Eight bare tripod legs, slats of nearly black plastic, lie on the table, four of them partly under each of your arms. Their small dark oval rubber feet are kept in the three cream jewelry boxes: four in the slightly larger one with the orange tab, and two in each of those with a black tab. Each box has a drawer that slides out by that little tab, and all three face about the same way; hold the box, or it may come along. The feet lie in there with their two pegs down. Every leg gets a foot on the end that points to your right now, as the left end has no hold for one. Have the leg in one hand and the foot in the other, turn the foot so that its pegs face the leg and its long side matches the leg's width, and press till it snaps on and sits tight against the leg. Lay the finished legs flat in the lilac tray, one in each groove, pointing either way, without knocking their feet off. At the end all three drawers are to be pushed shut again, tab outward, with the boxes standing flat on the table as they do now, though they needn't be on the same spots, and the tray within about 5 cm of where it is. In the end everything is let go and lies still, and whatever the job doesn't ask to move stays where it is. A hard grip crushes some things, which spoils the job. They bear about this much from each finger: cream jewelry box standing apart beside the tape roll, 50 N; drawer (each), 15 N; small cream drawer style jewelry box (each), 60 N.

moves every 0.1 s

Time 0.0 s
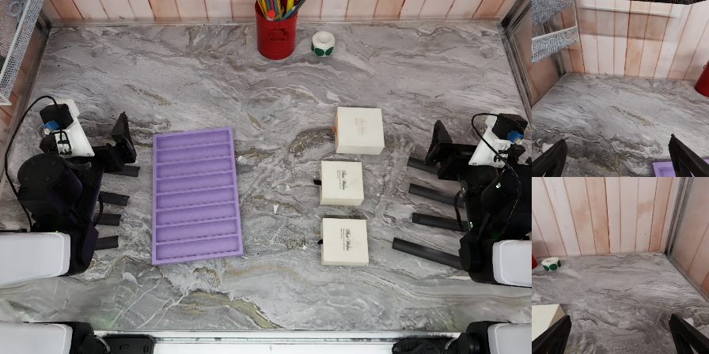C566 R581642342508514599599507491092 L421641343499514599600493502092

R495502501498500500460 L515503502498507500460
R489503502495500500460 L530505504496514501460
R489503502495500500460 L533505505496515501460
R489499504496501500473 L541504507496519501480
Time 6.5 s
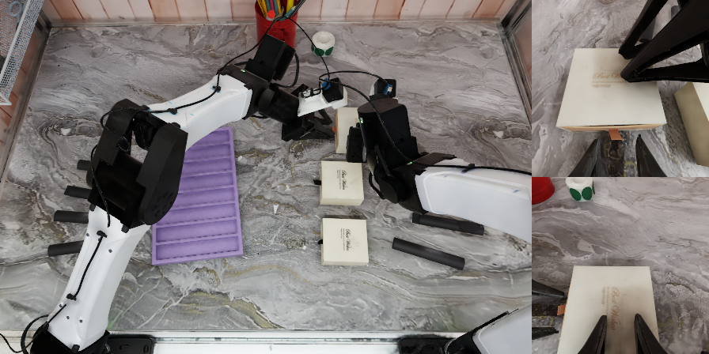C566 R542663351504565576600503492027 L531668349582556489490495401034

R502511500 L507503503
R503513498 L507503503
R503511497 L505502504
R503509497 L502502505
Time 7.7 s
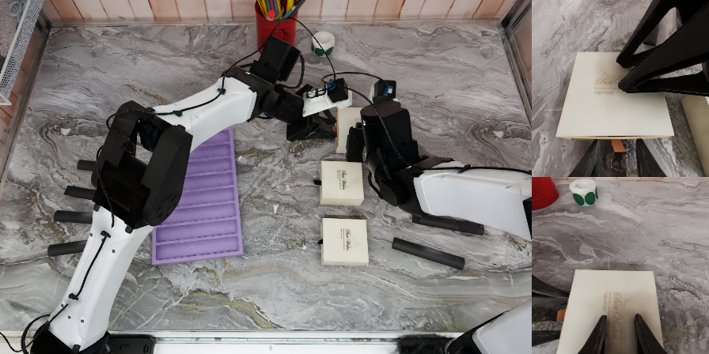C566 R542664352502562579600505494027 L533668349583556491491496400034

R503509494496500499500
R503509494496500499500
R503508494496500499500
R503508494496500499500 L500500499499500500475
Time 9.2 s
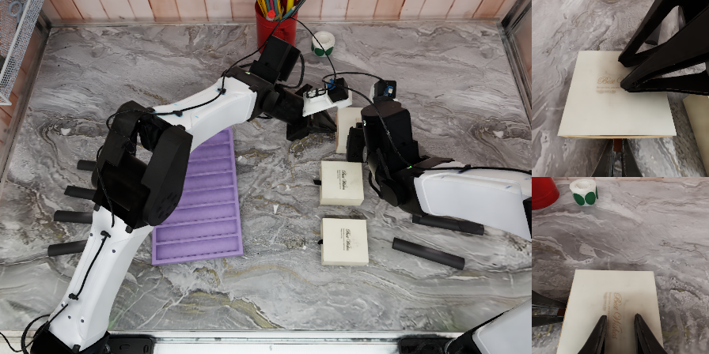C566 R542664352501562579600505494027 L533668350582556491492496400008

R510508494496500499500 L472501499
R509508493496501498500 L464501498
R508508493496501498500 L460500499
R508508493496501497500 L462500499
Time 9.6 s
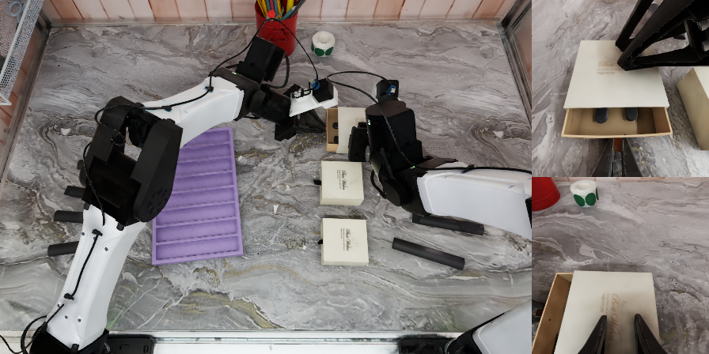C566 R543664353500562579600506495026 L527669350584553490490496401009

R508508493496501497500 L467499499
R508508493496502497500 L474499498500499503500
R508508493496502498500 L475499499500499503500
R508508492496502498500 L476499499500499504500
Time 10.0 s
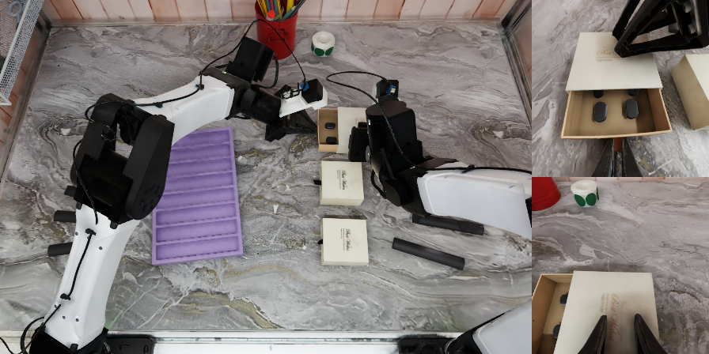C566 R543664353500561579600506496026 L523669350584553489489497401009

R507508492496502498500 L474498500500498504500
R508508492496502497500 L472498500499497504500
R508508493496502497500 L471498501499497504500
R508508493496502497500 L472498502499497504500
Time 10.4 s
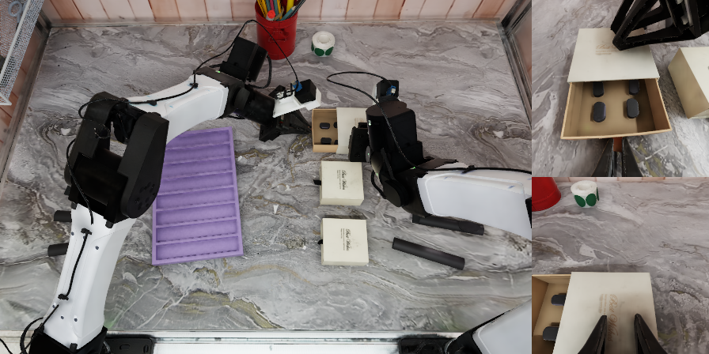C566 R543664353500561579600506496026 L519669350584552488488496401009

R507507493496502498500 L476498501500497504500
R507507493496502498500 L481498500500498504500
R507507493496502498500 L484498500501498504500
R507507493496502498500 L487498501501498504500
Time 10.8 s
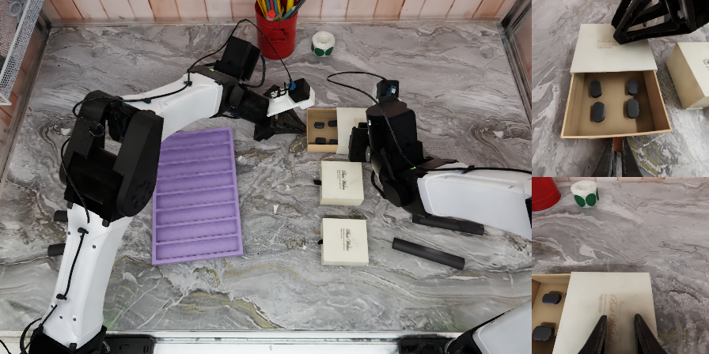C566 R543664353500561579600506496026 L517669350584552488488496401009

R507507493496502498500 L487498501501498504500
R507507493496502498500 L487498501501497504500
R507507493496502498500 L488498501501497504500
R507507493496502498500 L492498502501498503500
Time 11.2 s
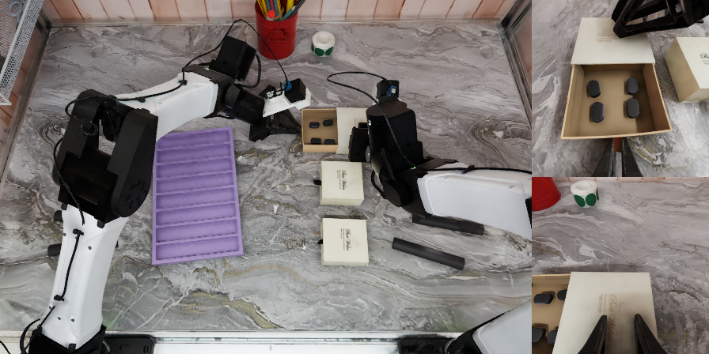C566 R543664353500561579600506496026 L514669349583555489490495401009

R507507493496502498500 L497498502
R507507493496502498500
R507507493496502498500 L501499502
R507507493496502498500 L501499501
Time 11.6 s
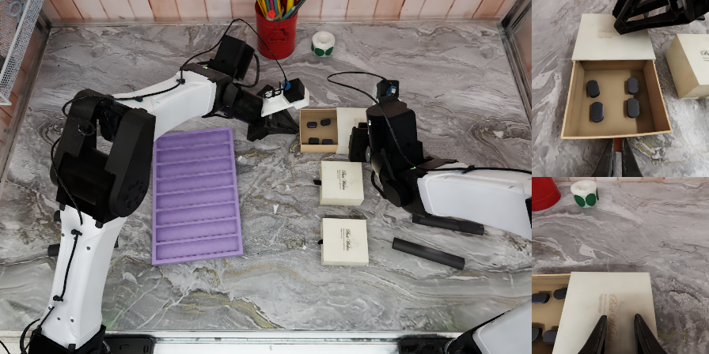C566 R543664353500561579600506496026 L514669350582556489491495401009

R507507493496502498500 L501499501
R507507494496502498500 L501499501
R507507493496502498500 L502499501
R507507493496502498500 L502499501
R507507493496502498500 L501499501
R507507493496502498500 L501499501
R507507493496502498500 L501499501
R507507493496502498500 L501499501
R507507493496502498500
R507507493496502498500 L501499501
R507507493496502498500
R507507494496502498500 L501499501
R507507493496502498500
R507507493496502498500
R507493493496502498500 L501499501501500499525
R507479493496502498500 L501499501501500499525
R506465494497501498500 L496491500500501499514
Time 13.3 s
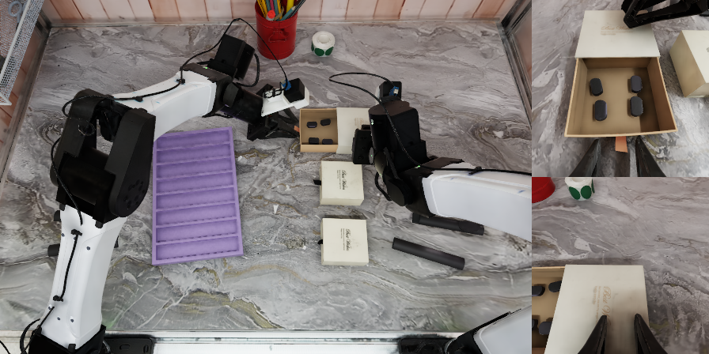C566 R545664350502566575600503495026 L513669350582557491492496400033

R502451500 L491484498
R497447508504501501500 L489482498
R490450502508498503500 L492466495
R485459491509496503500 L496454490500502497500
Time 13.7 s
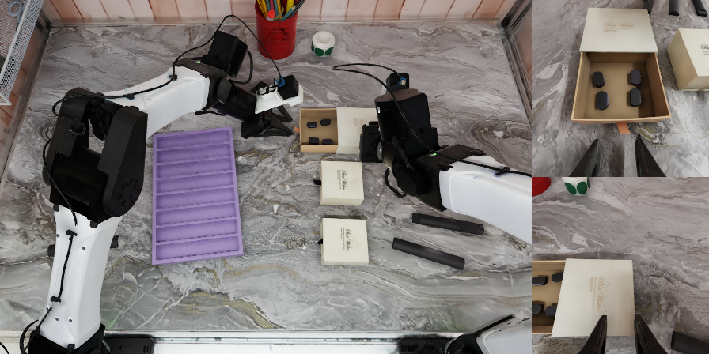C566 R547658346504570571600501494026 L510667351581558491493495400033

R483467484509494503500 L500450487500502497500
R480472479509493503500 L505458475500502497500
R479474478509492504500 L510472462498502497500
R480474480510492504500 L512486457497501498500
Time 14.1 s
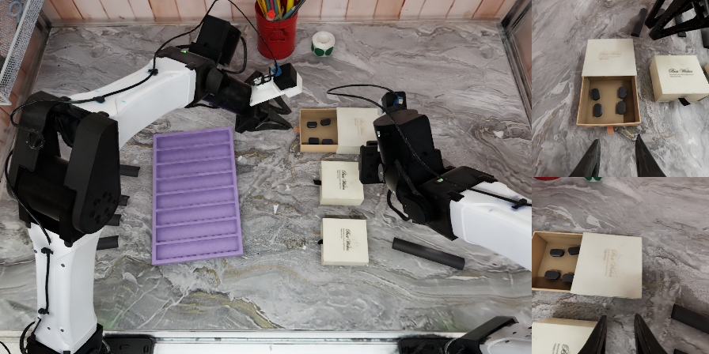C566 R543657335499571570600500502026 L509654344582557493493497400033

R479473479510492505500 L518495456497501498500
R478473480510492505500 L520499459
R478474481510493505500 L518501464
R482475491510495505500 L514498477501499497500
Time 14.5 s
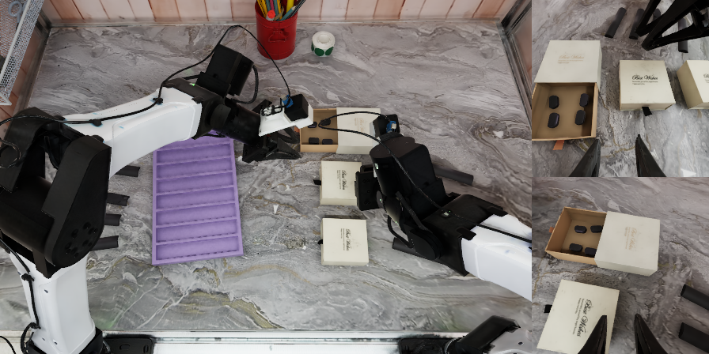C566 R538657324492571570599500512026 L513656330581558490492494401033

R485476495510497505500 L513497484502499497500
R487476497510498506500 L511497486502499497500
R486475496510498506500 L510499483501500497500
R487474498510499506500 L511498483501501497500
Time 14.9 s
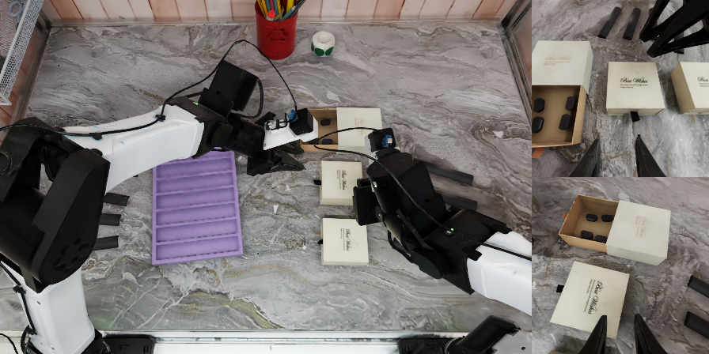C566 R537658319489572569599500516026 L514657326581558492494495400033

R487473502510500506500 L510497486501501497500
R488475503510500506500 L509496489501501497500
R489475503510500506500 L508496489
R489476503510500506500 L508497489
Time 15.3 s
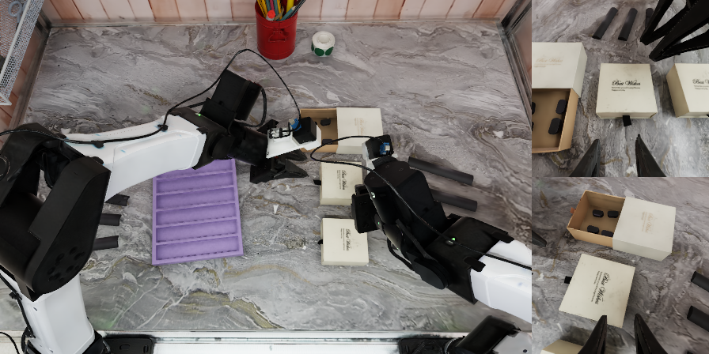C566 R535658316487572569598500519026 L516658323582557493494496400033

R488475504510500506500 L508498488
R488475505510501507500 L508497489
R489474507510501507500 L506496491
R491474509510502507500 L505495494
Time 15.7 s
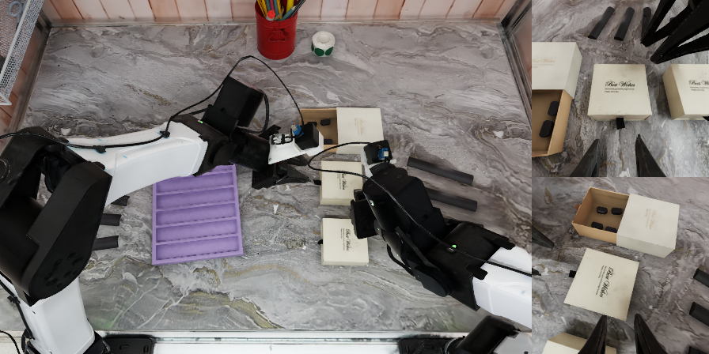C566 R535658314487572569598499520026 L517659321582557493494496400033

R491474511510502507500 L505495495
R490475511510501507500 L505495495
R490475511510501507500 L504496495
R490475511510501507500 L504496495
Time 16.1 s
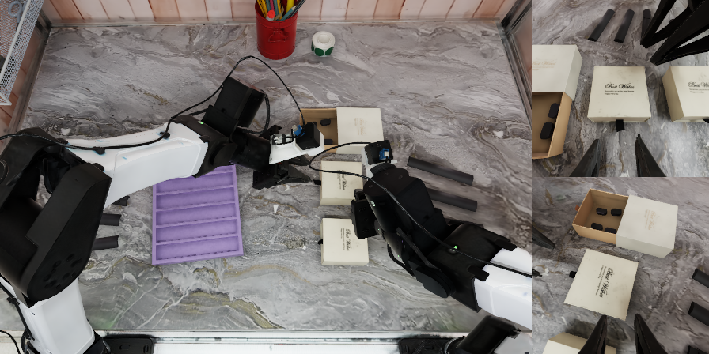C566 R534657314486570570598500519026 L517658320582557493494497400033

R490476511509501506500 L503497496
R492481510507501505500 L502498497
R494486508505501504500 L501499497
R495489506503501503500 L501499497
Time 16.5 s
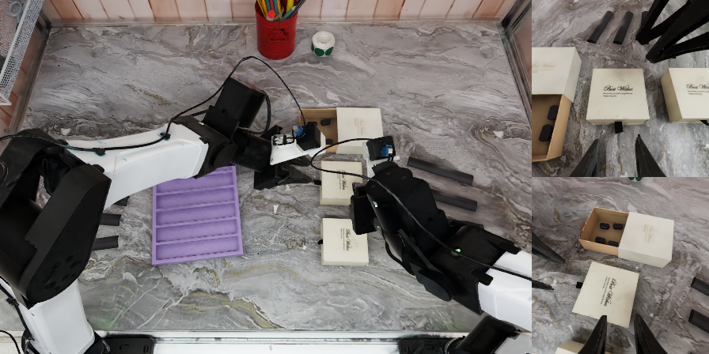C566 R533653316485566574598502518026 L518658320582556493493497400033

R496491505502500502500 L501499498
R498495502
hold
hold
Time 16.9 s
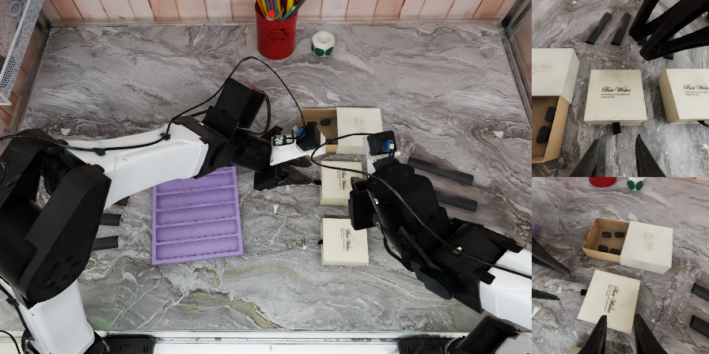C566 R532650317484564575598504518026 L518658319583556492493496400033

R501502499
R501502499
R501502499
R500502499
R500502499
R500502499
R500502499
R500502499
R500502499
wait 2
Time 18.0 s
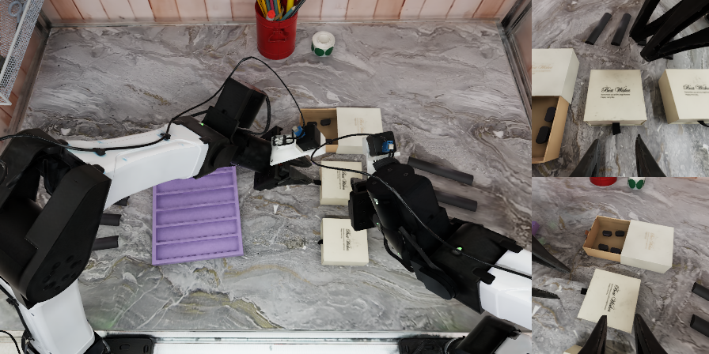C566 R532651317483565575598504519026 L518658319583556492493496400033

hold
R499511503 L502508501
R499521507 L503517502
R499520507 L503517502
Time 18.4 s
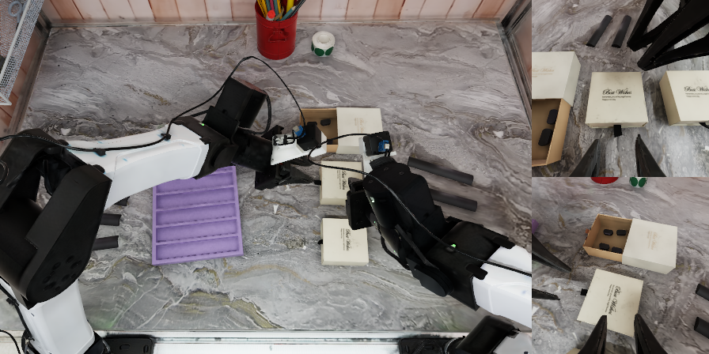C566 R531653318484565574598503519026 L519657320583555492492498400033

R501523506 L503525501
R500518506 L503532500497499502500
R499519507502499502500 L502534499496499502500
R500519505 L502534499496499503500
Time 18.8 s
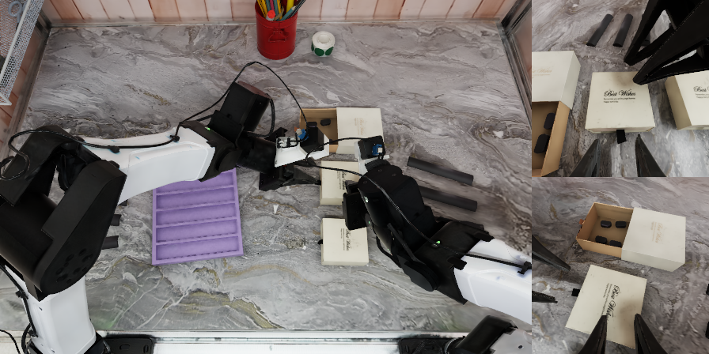C566 R531660319484566573598503520026 L520661320584554492492499400033

R500515504 L502530499497499503500
R500512503 L503527499497499503500
R500508502 L502523499498499502500
R501509501 L502521500498499502500
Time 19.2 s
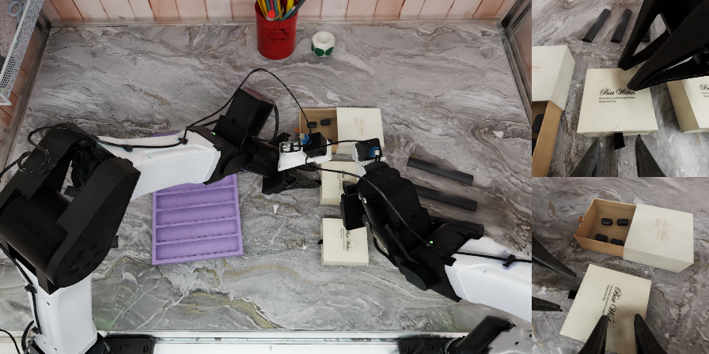C566 R531662320482565574598504521026 L522663320584554492491498400033

R502511500 L503521501498499503500
R503514499 L504522500498499503500
R504514498 L505521500498498503500
R504510498 L503517502498498503500
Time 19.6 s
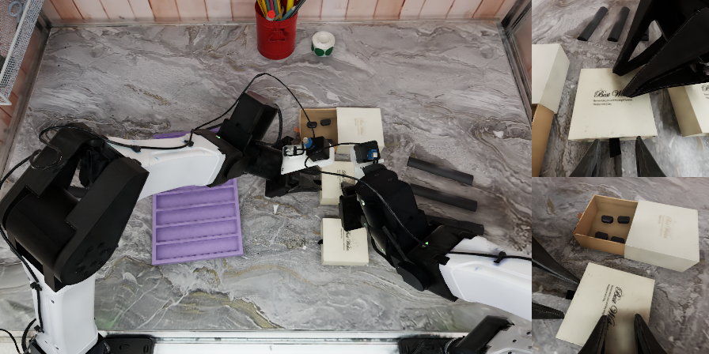C566 R531664321482565574598504521026 L523665319584554490490497401033

R504507499 L501515504499498503500
R504507498 L499516505499498503500
R504507498 L499516504499498503500
R504507497 L499517504499498503500
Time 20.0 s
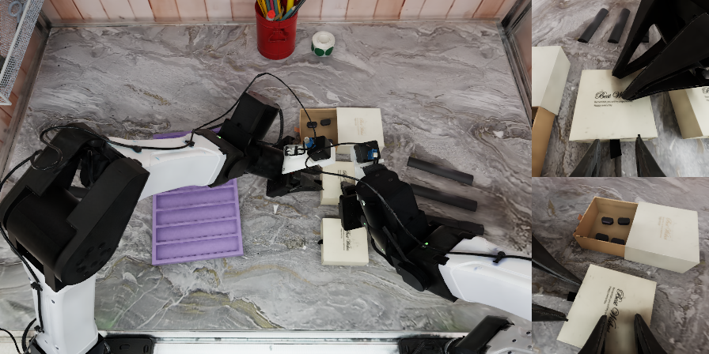C566 R530664321481564575598504521026 L524665319584554491490497400033

R504507497 L499517504499498503500
R504507497 L498515503499498503500
R504507497 L498510502499498502500
R504507497 L500502502
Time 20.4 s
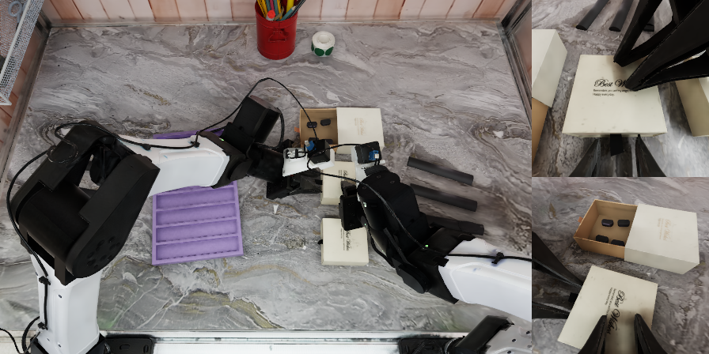C566 R530664321481562576598505521026 L523670320582556491492496400033

R504507496498501498500 L500498502
R504507496498501498500 L500499501
R504507496497501497500
R504506496497501497500
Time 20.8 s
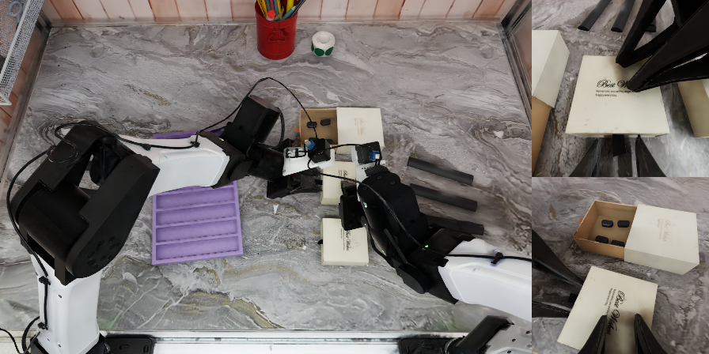C566 R530664321481562576598505521026 L523669320583556492493496400033

R504506496497500497500
R504506496497500497500
R504506496497500497500
R503505497498501498500
R503505497 L500499500500500500477
R503505497 L500499499500500500477
R503505497 L500499499500500500488
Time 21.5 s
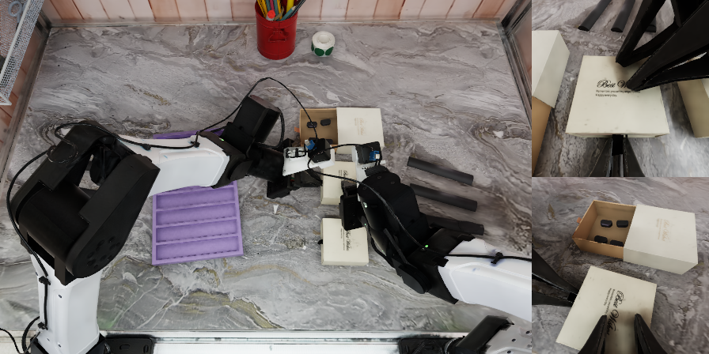C566 R531664321481562576598505520026 L523669320583556492493496400011

R502505497 L500499499
R502505497 L500500499
R503505497 L500499499
R503505498
R502505497
R502505497
R502505497
R503505498 L489500500
R502505497 L478500500
R502505497 L480500499
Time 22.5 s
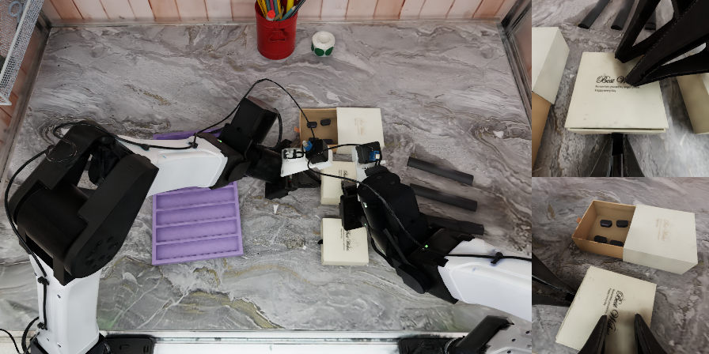C566 R531664321481562576598505520026 L522670320583556492493496400010

R502505497 L476499498
R502505497 L477498498
R502505497 L475498498
R502505497 L480498498
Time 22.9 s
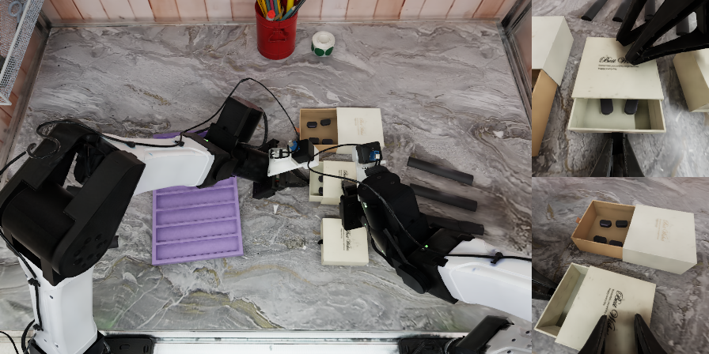C566 R531664321482562576598505520026 L516670320583556493493497400010

R502505497 L483498497
R502505497 L484498497
R502505497 L483497497
R502505497 L483497497
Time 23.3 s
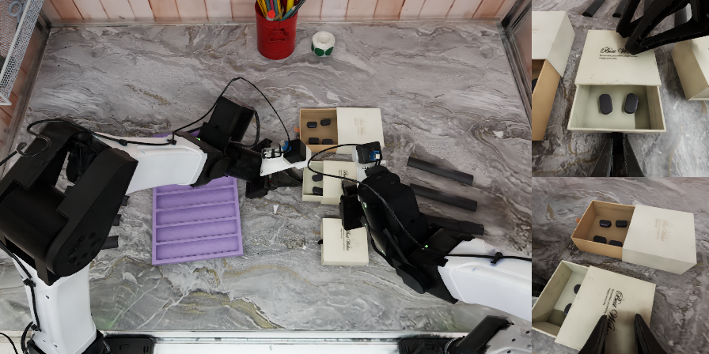C566 R531664321482562576598505520026 L513670321583556493493497400010

R502505497 L484497497
R502505497 L484497497
R502505497 L485497497
R501505497 L488496497
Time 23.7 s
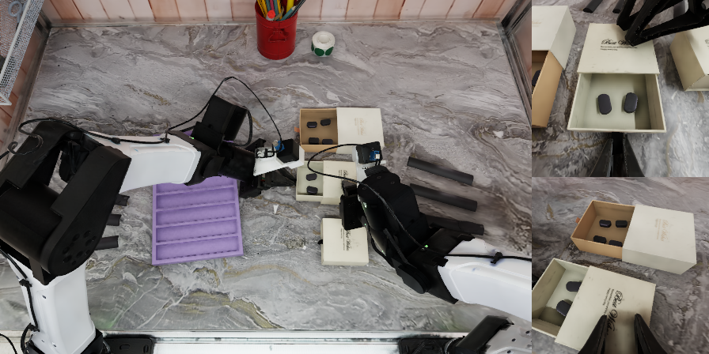C566 R531664321482562576598504520026 L510671321583556493493497400010

R501505497 L491496497
R501505497 L493496497
R502505497 L494496497
R501505497 L494496497
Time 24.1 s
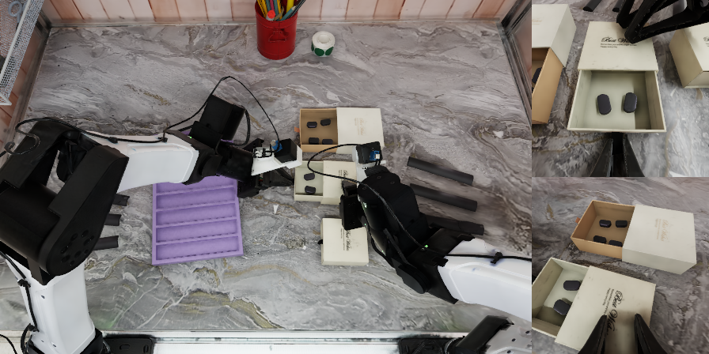C566 R531664321482562576598504520026 L509671321582556492493497400010

R501505497 L495496497
R501505497 L497497497
R502505497 L500498497
R502505497 L501499498
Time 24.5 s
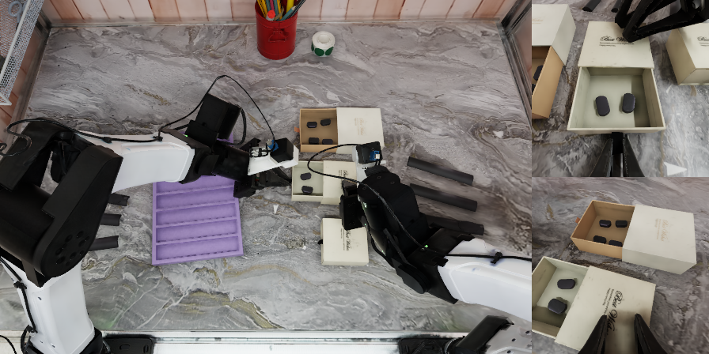C566 R531664322482562576598504520026 L508670320582556492493496400010

R501505497
R501505497
R501492496 L501499499500501500523
R501479497 L501499500500501500523
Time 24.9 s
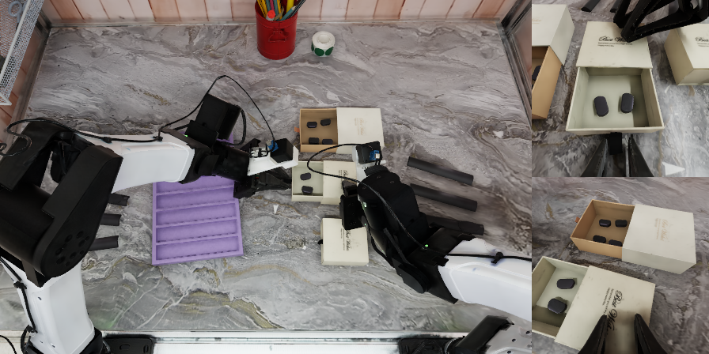C566 R532664321483564575598503520026 L508670320582556491492495400026

R501465497 L495491501500500500513
R499451500 L488483502
R494451495504500504500 L489469499
R491459487506500506500 L493461494
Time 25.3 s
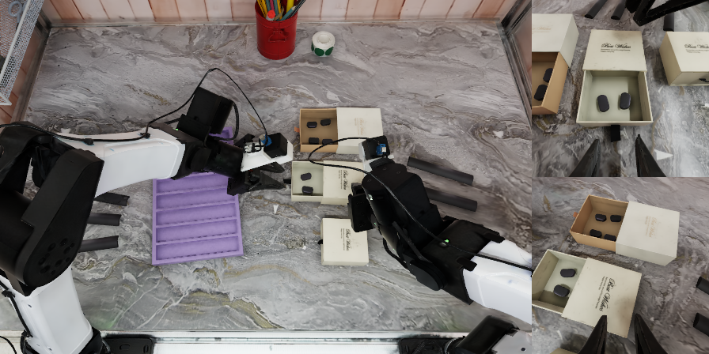C566 R534658316486569571598500520026 L505663320583555492493496400033

R492472481506500505500 L498463489
R493480477506501506500 L506475478
R495484475506502506500 L512488468497500502500
R495484476507503507500 L516496462497499502500
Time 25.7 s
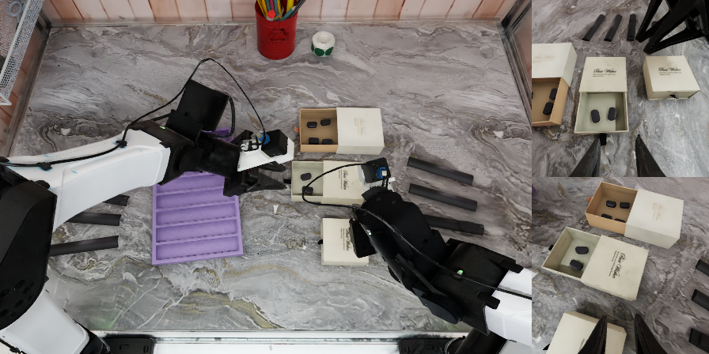C566 R533657305485570569597498523026 L506653312584554490490497401033

R495482477507504508500 L519505462498498503500
R495483478507505508500 L519508470500496502500
R496484478507505509500 L518510477502494502500
R496484487507505509500 L514508489502494501500
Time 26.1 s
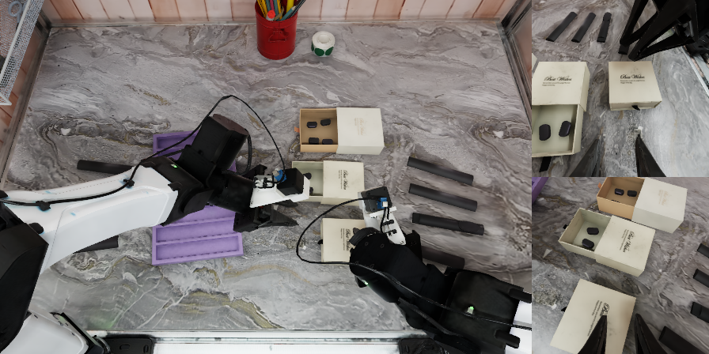C566 R532657296485570570597497524026 L510655299582555486488493401033

R497484491507506509500 L513504495504493501500
R495484494506506509500 L512502498504493500500
R492484493506504510500 L511503495504494500500
R492483495506504511500 L511503495504495500500
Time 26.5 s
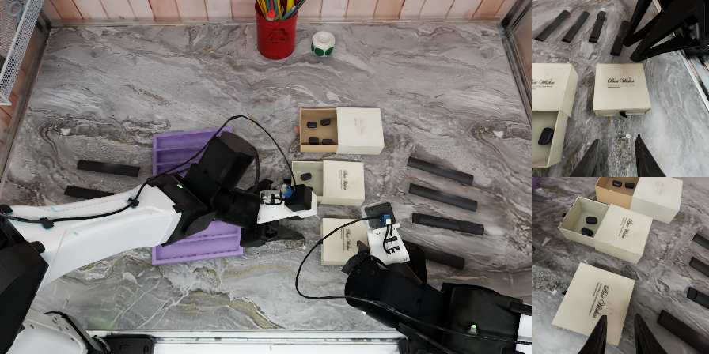C566 R534658290487570571597495523026 L513657292582555487489493401033

R491482497506504511500 L510503499504495500500
R491483498506504511500 L509502501504495500500
R490484499505504511500 L508501502504495500500
R489483499505503511500 L508501501503495500500
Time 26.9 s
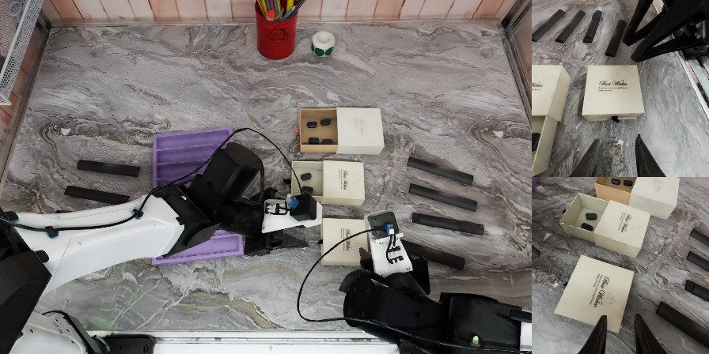C566 R534658288488569571597494521026 L515658290582556488490493401033

R488483499505503512500 L508501501503495500500
R487483500505503512500 L507501501503496500500
R487482502505503512500 L506500504504496500500
R487482504505502512500 L504500506504496500500
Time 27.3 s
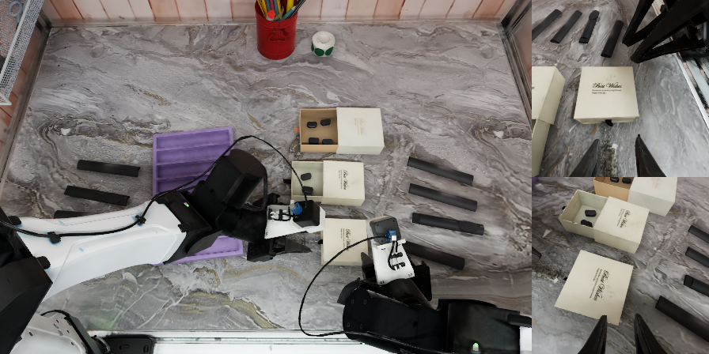C566 R535658286489569572598494521026 L516658288582556488490493401033

R486482505505502511500 L504499507504496500500
R485482506505501512500 L503500507503496500500
R485482506505501512500 L504500507503496500500
R484482506505501512500 L504500507503496500500
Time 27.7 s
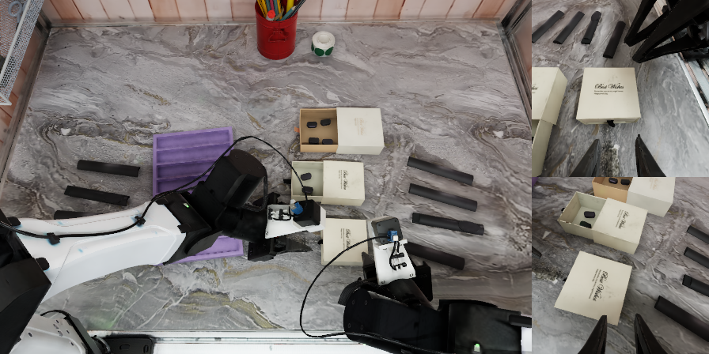C566 R535657286489568572598495520026 L516658288583555490491494401033

R485484505504501511500 L503500506503497500500
R487487504503501509500 L502501504
R490489503502500507500 L500502502
R493493502501500504500 L500502500
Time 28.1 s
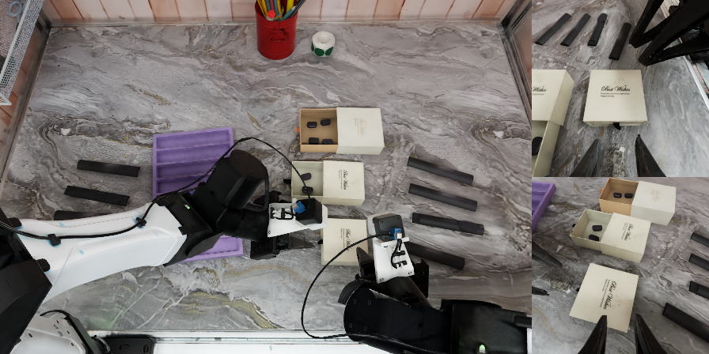C566 R532653287484565575598502519026 L517658290583556493494497400033

R496496501
hold
hold
R501502499
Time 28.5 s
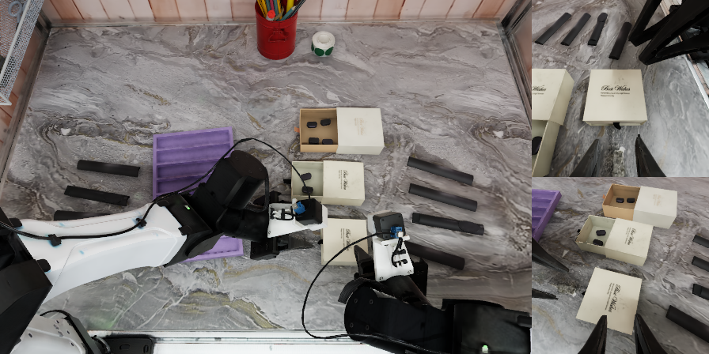C566 R531652288483564575598504519026 L517658290583556493494497400033

R501502499
R501502499
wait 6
R500509504 L502509501
R499518507 L503517501
R499518506 L503516501
R499521506499498500500 L503517501
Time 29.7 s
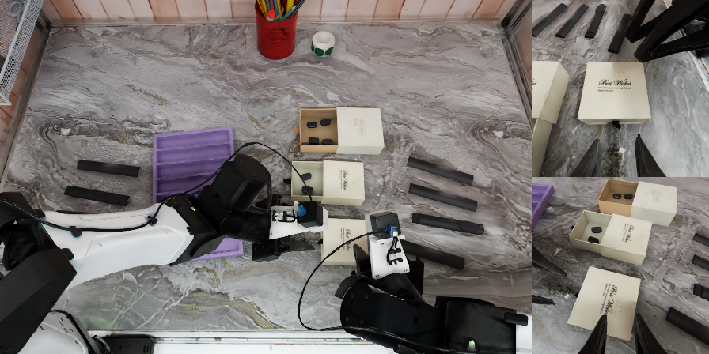C566 R532656289485564575598501518026 L517662290582557492493496400033

R496519505499497502500 L505514502
R496518505499497502500 L505514502
R495518502499497502500 L505513501
R494515501499497502500 L506510501
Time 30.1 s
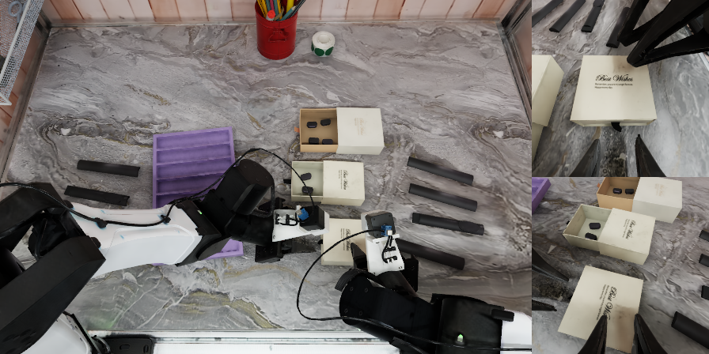C566 R531660291485564575598501519026 L519667290582556492493496400033

R496514500499497502500 L506507502
R497513500499498502500 L507507503
R498513500 L508505504
R499515500 L509504504
